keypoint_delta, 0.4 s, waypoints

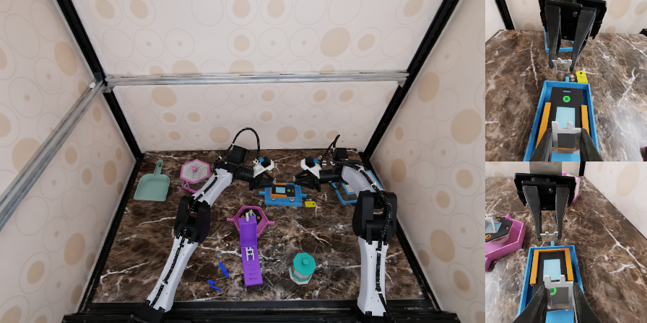R 219 800 626, -90 39 17, 17 -4 99, 25. L 114 814 623, 92 38 -5, -4 -5 -100, 25. Camera 907, -1 74 67, 100 1 0

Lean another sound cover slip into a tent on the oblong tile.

R480518501496487484489493476 L505504503503489500506483491
